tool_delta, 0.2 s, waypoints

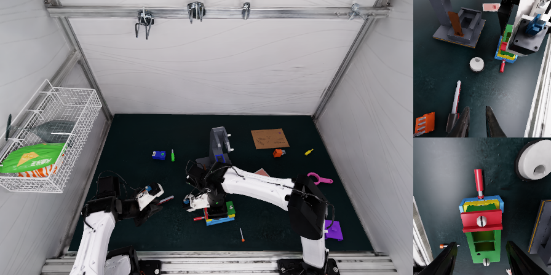R 41 796 314, 2 100 1, -12 -1 99, 63. L -168 755 309, 67 65 37, 48 0 -88, 23. Camera 877, 1 77 64, 100 -1 0

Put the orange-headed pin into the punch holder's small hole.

R491493479495501524495 L500500500500500500501
